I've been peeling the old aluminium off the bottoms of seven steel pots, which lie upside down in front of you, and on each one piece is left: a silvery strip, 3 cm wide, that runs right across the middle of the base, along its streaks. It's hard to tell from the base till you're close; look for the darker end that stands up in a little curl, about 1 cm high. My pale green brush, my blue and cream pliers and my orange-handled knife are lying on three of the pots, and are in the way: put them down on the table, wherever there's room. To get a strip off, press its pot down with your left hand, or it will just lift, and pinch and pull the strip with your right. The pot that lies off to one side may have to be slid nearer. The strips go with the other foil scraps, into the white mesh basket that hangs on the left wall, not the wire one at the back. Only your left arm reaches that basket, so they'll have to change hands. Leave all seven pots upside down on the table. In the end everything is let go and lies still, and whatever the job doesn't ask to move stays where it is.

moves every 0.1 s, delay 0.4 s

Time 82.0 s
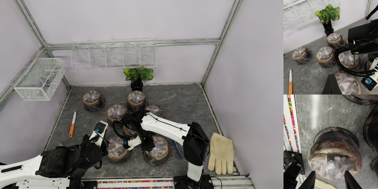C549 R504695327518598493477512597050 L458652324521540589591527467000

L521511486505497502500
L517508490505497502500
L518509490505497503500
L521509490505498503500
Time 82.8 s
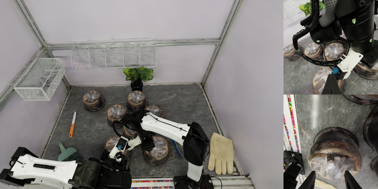C549 R504695327518598493477512597050 L477662313520544587589530465000

L531510489506501504500
L523509492506500504500
L525509494506500503500
L528510495505501503500
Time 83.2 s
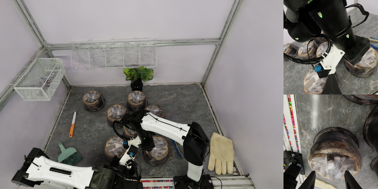C549 R504695327518598493477512597050 L485667309520545587587532463000

L535512493505502504500
L537519495505503505500
L537523497505503506500
L531522500504503506500
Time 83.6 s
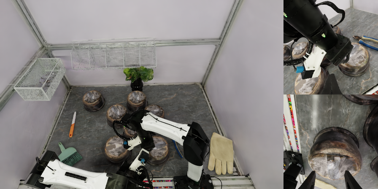C549 R504695327518598493477512597050 L496671305521545587586534462000

L525526509504503505500
L520531516504502505500
L515535522504501505500
L511538523504501506500
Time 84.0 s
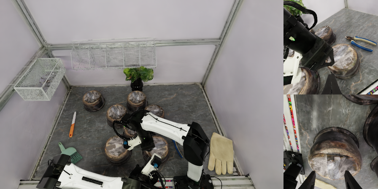C549 R504695327518598493477512597050 L508678302523545586583536459000

L507535519503501506500
L504529516503501505500
L503524514503501504500
L500522512503500505500
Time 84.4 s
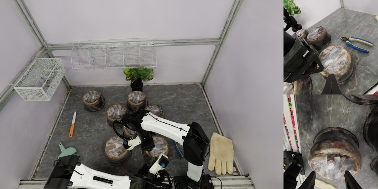C549 R504695327518598493477512597050 L514686307525545586582537457000

L498521511503500505500
L497521510503499506500
L495521510503499506500
L495521511503499506500
